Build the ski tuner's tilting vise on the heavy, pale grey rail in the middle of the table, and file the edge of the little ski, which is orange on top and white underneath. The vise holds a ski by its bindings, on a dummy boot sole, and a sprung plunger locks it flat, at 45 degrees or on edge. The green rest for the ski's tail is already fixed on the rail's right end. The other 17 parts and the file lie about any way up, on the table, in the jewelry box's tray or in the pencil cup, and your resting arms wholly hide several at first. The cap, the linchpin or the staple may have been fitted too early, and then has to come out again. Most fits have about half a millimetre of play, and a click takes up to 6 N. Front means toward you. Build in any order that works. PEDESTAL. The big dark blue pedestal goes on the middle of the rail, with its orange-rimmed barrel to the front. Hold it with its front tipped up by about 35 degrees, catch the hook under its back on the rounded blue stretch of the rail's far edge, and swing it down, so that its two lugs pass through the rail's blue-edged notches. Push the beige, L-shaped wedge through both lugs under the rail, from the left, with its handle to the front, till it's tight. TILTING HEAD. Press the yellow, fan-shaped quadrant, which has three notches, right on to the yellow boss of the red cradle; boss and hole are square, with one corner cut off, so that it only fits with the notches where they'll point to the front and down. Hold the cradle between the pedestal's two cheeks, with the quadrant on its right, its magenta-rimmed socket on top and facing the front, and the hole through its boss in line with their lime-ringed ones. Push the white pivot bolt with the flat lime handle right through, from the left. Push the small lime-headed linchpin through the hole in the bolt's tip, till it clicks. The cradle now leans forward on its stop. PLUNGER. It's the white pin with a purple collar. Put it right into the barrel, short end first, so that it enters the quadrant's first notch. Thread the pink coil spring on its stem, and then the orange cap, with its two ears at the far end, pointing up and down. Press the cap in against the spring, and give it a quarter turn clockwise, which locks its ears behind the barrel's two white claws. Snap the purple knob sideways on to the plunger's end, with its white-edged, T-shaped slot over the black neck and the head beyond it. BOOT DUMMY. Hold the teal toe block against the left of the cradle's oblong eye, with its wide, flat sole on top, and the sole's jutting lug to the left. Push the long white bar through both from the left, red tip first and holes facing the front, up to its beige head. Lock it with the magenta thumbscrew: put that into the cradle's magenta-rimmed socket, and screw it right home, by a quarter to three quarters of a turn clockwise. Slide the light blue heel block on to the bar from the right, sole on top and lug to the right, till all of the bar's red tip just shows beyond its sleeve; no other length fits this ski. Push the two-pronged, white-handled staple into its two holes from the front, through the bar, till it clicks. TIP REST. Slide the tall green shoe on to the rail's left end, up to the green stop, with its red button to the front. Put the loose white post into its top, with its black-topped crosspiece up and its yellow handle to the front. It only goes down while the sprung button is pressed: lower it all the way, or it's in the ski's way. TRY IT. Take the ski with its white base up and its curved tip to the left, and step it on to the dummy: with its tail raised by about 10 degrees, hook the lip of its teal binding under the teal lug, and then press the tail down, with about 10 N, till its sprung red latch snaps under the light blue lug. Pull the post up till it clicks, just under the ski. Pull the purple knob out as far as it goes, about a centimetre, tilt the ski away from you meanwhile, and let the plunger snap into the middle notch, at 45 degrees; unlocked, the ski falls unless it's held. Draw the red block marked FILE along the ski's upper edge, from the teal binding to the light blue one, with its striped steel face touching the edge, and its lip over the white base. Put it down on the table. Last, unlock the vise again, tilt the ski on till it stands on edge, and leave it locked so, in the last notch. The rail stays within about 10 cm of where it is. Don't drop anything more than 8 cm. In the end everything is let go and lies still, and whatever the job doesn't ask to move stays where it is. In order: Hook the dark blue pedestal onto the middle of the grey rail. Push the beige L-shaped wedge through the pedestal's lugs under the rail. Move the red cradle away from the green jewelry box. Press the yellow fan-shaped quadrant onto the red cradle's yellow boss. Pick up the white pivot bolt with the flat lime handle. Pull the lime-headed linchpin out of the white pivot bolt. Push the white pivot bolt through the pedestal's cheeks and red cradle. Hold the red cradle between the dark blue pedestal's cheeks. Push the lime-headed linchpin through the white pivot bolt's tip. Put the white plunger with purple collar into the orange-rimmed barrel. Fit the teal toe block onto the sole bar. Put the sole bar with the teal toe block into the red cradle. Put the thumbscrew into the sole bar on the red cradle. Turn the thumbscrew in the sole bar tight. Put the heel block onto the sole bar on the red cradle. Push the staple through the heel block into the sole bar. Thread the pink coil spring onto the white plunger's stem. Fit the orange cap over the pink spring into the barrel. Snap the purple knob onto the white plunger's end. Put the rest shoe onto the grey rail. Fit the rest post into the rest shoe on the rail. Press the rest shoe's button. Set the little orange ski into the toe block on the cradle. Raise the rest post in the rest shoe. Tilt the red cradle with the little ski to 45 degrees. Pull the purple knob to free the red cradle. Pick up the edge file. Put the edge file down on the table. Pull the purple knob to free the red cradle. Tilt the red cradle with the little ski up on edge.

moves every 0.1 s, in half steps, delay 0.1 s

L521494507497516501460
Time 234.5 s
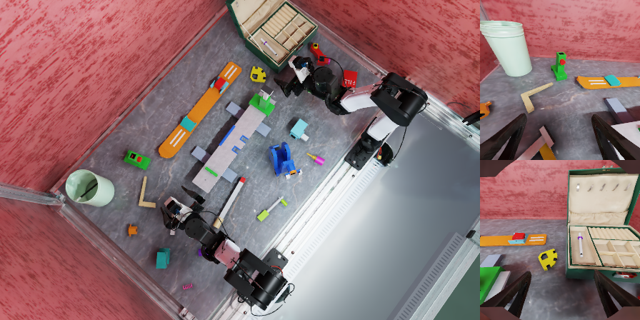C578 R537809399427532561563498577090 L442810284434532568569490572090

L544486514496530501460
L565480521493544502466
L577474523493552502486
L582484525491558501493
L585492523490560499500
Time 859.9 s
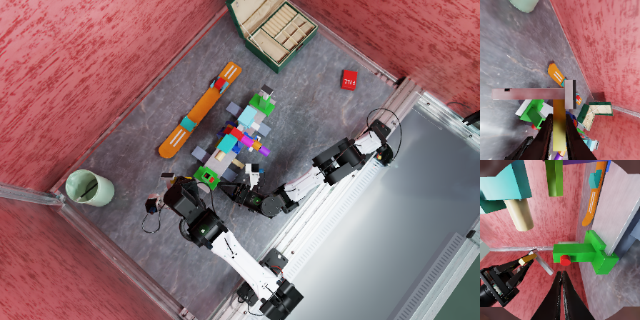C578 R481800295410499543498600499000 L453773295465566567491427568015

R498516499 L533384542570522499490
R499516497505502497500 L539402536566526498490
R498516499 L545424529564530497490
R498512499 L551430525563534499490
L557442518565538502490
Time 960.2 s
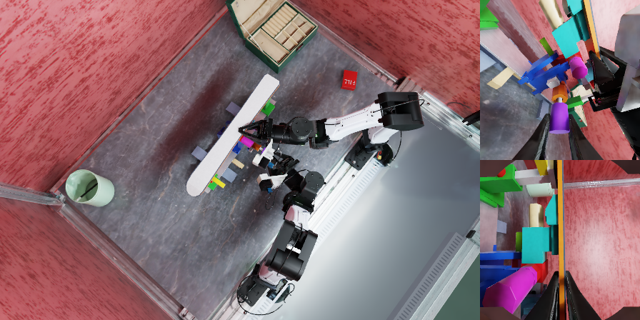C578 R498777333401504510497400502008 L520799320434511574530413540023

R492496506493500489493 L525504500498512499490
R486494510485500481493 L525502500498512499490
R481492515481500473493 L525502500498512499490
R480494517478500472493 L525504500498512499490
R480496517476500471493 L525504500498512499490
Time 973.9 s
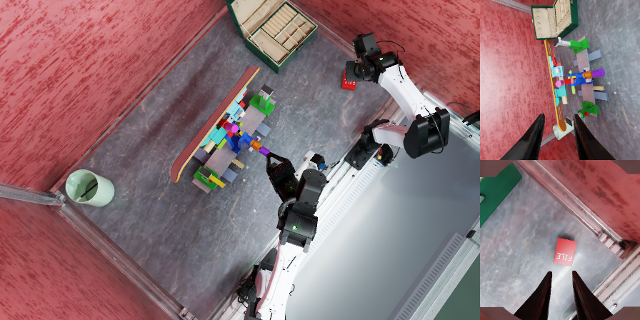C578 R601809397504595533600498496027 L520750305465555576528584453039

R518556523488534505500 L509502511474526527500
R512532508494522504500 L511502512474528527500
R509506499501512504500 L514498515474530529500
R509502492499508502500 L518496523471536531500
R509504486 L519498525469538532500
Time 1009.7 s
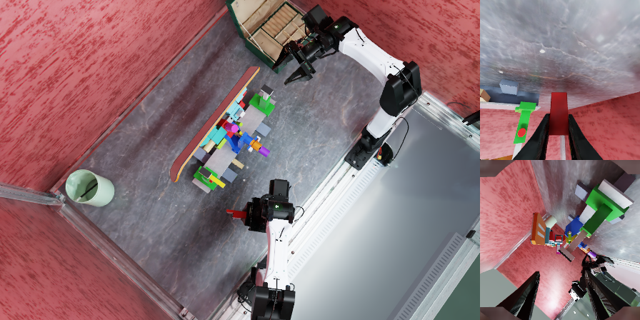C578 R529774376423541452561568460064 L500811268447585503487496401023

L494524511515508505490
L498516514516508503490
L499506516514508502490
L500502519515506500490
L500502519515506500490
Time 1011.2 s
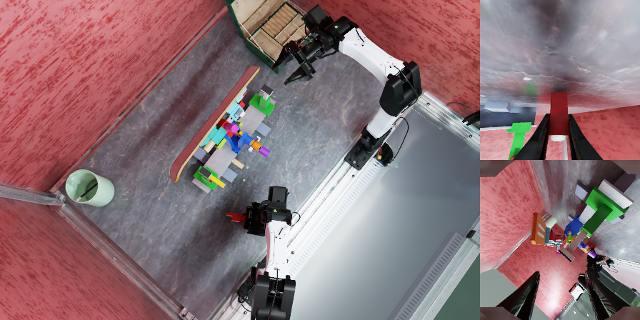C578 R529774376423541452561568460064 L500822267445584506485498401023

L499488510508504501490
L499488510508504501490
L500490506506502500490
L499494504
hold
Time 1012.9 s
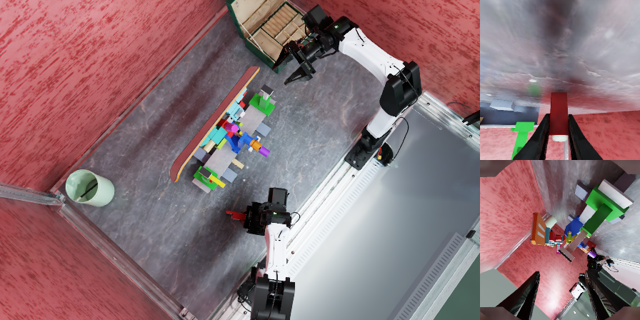C578 R529774376423541452561568460064 L500823269446583512483503402023

L501506498
L499506497
L499506497
L501506498
L503506499
L503504497
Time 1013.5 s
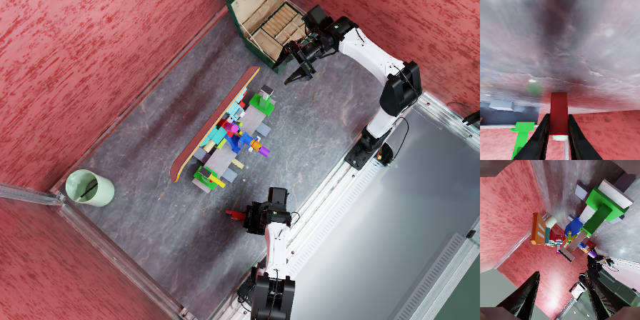C578 R529774376423541452561568460064 L499823269444582511483502401023

L503504497
L505504497
L505504497
L503504497
L500500500500500500490
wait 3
L500500500500500500518
L499500502500500500518
L499498502500500500516
L497496501
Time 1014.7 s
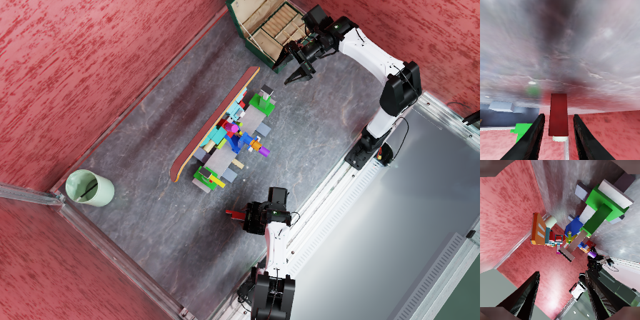C578 R529774376423541452561568460064 L500824269445583511483501401039

L499496504
L499496504
L499496504
L497496503
L497496503
L499496504
L499496504
L499496504
L499496504
L499496504
L499496502
L499496502
hold
R475460498503502499460 L516474497
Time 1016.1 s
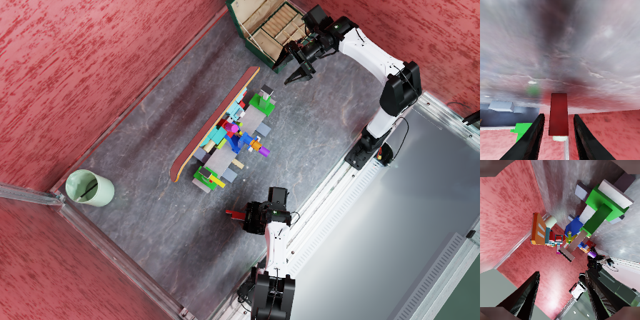C578 R529774376423541452561568460064 L500824269445583511483501401039

R453420497503506497460 L533450494
R427426499506510496479 L528436492509502499500
R409460496506512496500 L511438485515500499500
R416506498501514490500 L495452477515500500500
R424542509501516490500 L495462496518504502500
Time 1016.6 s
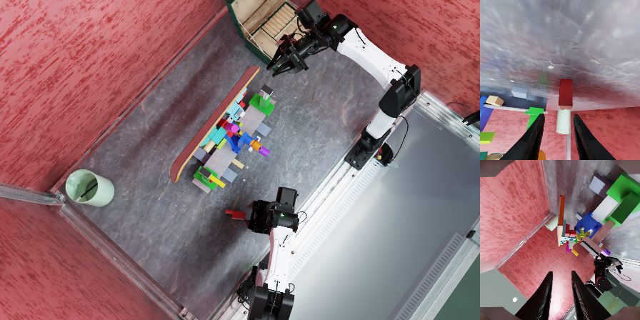C578 R519763373422544455561568460025 L504813271446582520480511403039

R431566518502516492500 L500470519525506502500
R448564519503512497500 L503482522521508500500
R461544517503508499500 L509482539529510501500
R472516516506506502500 L513480552535512501500
R479504512507504504500 L519476565544512500500
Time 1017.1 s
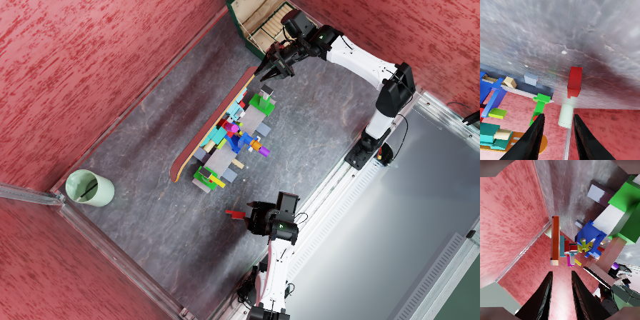C578 R512771375421547460562565455025 L504807275447577535477526406039

R484504505 L524472575549512499500
R484506503 L529468581553512498500
R487506502 L530466583555510499500
R489506501 L534462584558510498500
R493508502 L536458585560508496500
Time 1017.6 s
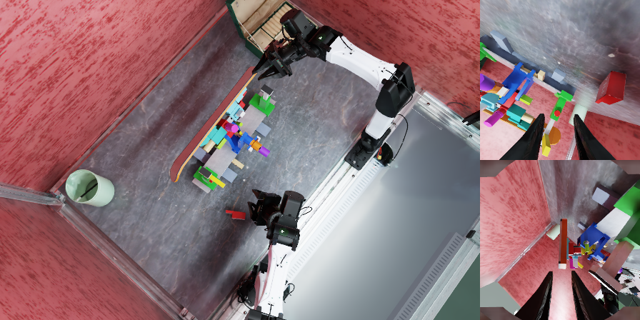C578 R510771375420547462560567456025 L509802287450564558470550419039

R495508503 L539456588561506494500
R497508501 L541458589561504494500
R500504500 L543462588561504492500
L539464580559502492500
L532462565551500491500
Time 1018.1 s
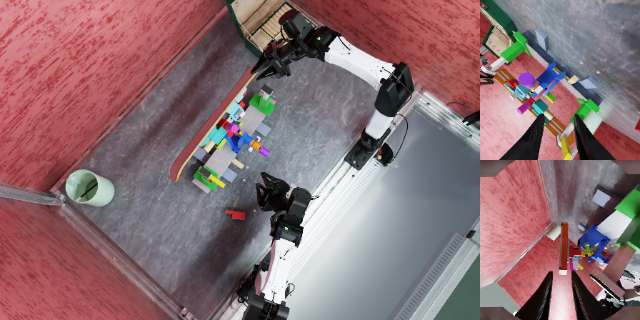C578 R510772376420547462560567456025 L516799301454545576467571438039

L528466555545500491500
L525474546539500491500
L521486538530500493500
L517490531525500493500
L515488526523500493500
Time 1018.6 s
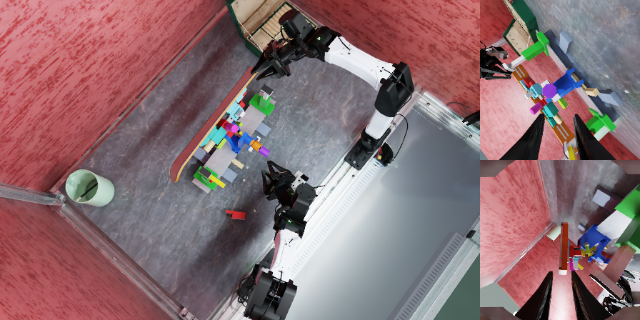C578 R510772376420547462560567456025 L520798310454534582469581450039

L514488523521502494500
L514492521521502494500
L515494519518502495500
L513496517516502495500
L509494511514500494500
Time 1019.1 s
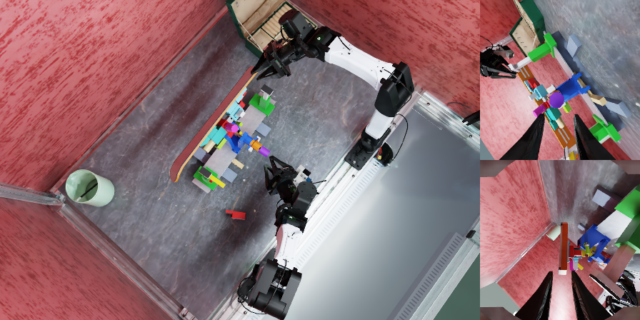C578 R510772376420547462560567456025 L522798314455529584470584455039

L506492506514500496500
L505490504512500495500
L506492502510502495500
L506494502508502496500
L506496502508502496500
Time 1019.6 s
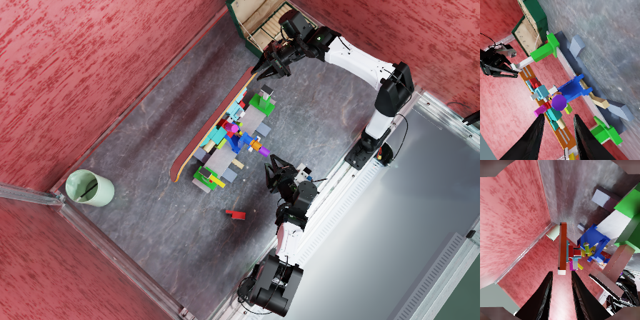C578 R510772376420547462560566456025 L522798314454527585470585457039

L504496499508502496500
L504498501
hold
hold
hold
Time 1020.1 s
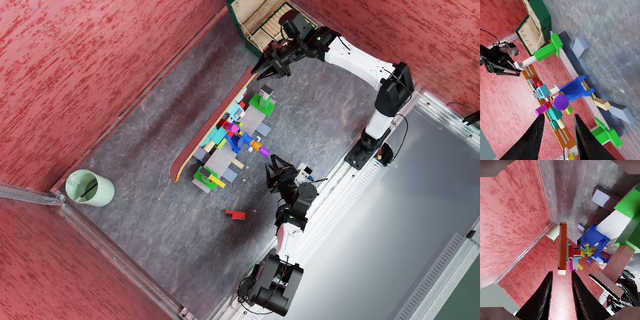C578 R510772376420547462560566456025 L522797314455524586471587460039

hold
hold
hold
R491504495 L493506510497500501500
R482510492 L486508518497500503500
R482510492 L488506519
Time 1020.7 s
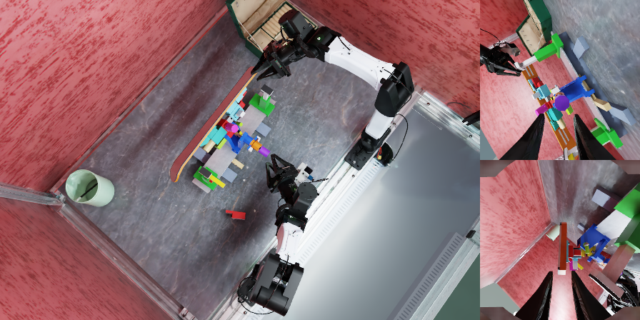C578 R509772375421547462560567457025 L522799315455525586471587459039

R479516493 L486498523501500504500
R479522500 L489490526
R479524501 L489488528
R482522503 L492484525
R482522503497504497500 L492482525506500502500
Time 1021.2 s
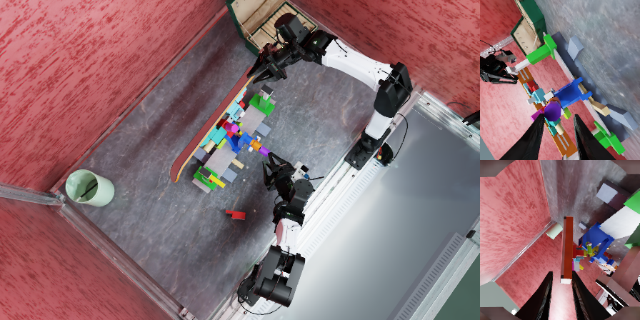C578 R506773373421546461560568458025 L520801318455526586469585458039

R482524503 L488486524
R480526502 L489486526
R481526500 L489486528
R485522501 L493484523
R488518505 L496484518
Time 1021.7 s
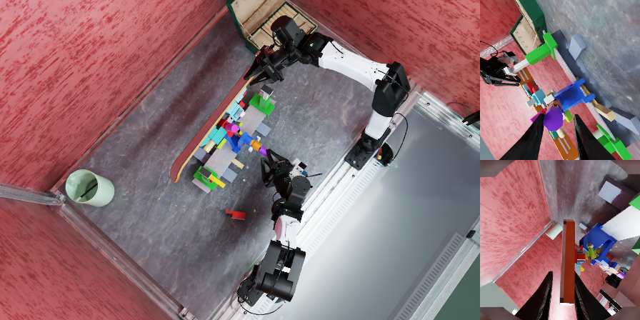C578 R504774372421546460560567457025 L519802320455525585468585458039

R491516508 L498484514
R493518508 L498484512
R494518506 L498484512
R494516506 L496484511
R496514505 L497486510
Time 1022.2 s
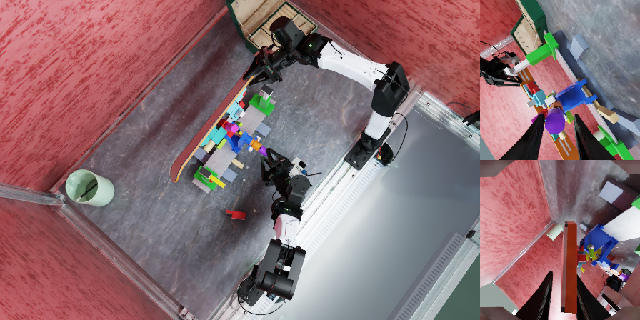C578 R503775372420546461560567457025 L519801321455525586468585459039

R497510503 L496492505
R499504502
hold
hold
hold
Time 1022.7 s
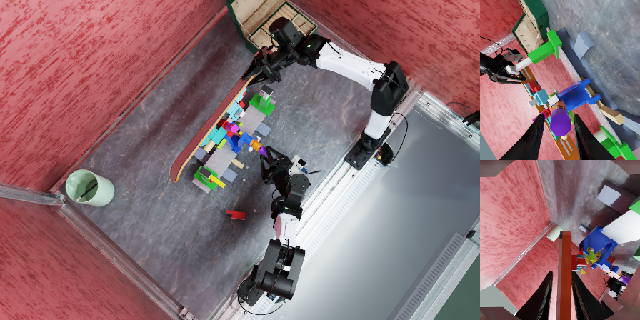C578 R503776373420547462560566456025 L518800322454524586468586459039

R501500498500498500475 L500500500499498502460
R501500498500498500475 L500500500499498502460
R501500498500498500492 L500500500499500502477
R499498502501500503493 L502500501500500500477
R499498502501500503493 L502500501500500500477
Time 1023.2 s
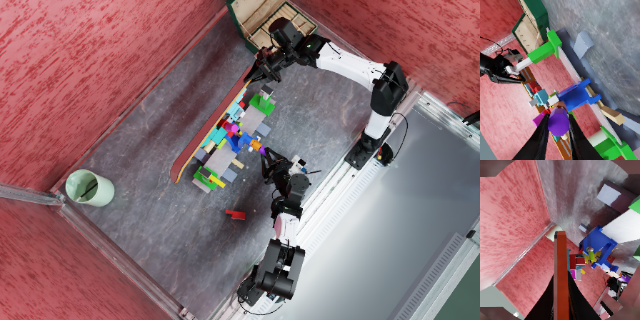C578 R503776372421547461561566456008 L518800322454524586468585459024

hold
hold
hold
hold
R505496497503500503493 L509500497
R508496494504500506493 L517498493503502499490
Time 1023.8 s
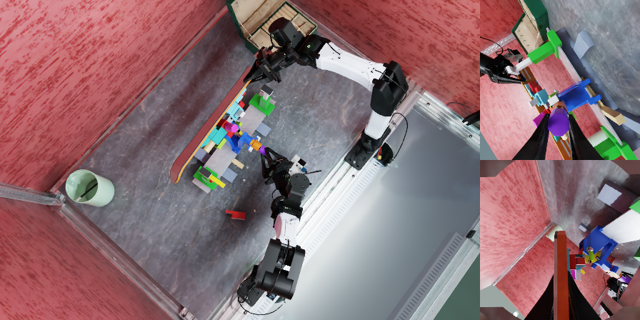C578 R503777372420546461560567456008 L518800322454524586468585459024

R513494494506500506493 L520498490
R516492490506500506493 L523500488
R513492492507502504493 L528502490501508496490
R513492492 L532504493501510496490
R511492493 L530504493501512496490
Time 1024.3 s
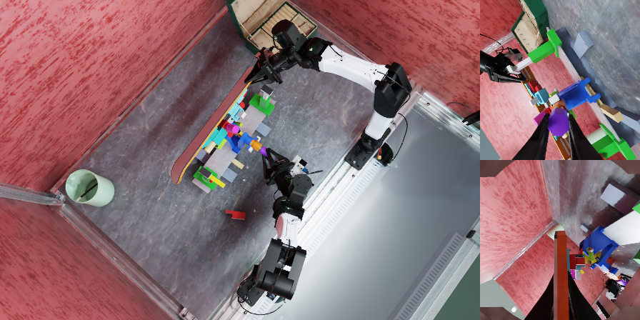C578 R504776372418543462557571458008 L519799321453523585468585459024

R510492495 L533506494499514496490
R510492495 L539508496499516496490
R510494495 L542508495499518496490
R510494495 L539508496499518496490
R508494494 L537508495499518496490
